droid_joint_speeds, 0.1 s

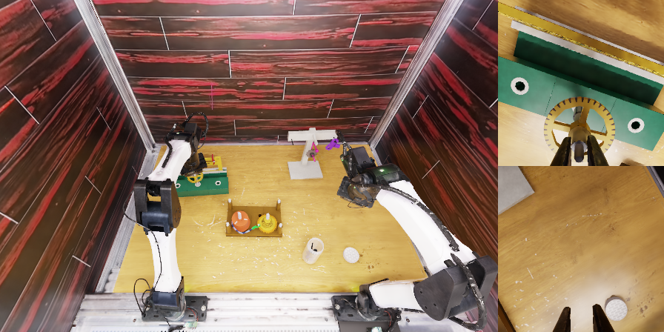R joints 15 79 76 -69 17 41, 292 -277 214, 37 -21 -90, -49 -87 0, 20. L joints -4 121 110 -67 -6 -28, 458 289 128, 21 10 -97, 41 -91 0, 11. Camera -124 62 885, 63 0 -77, 0 -100 -1

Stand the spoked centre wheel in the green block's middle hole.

[0.00, 0.00, 0.00, 0.00, 0.00, 0.00, 0.79, 0.01, 0.01, 0.00, 0.07, -0.03, 0.01, 1.00]
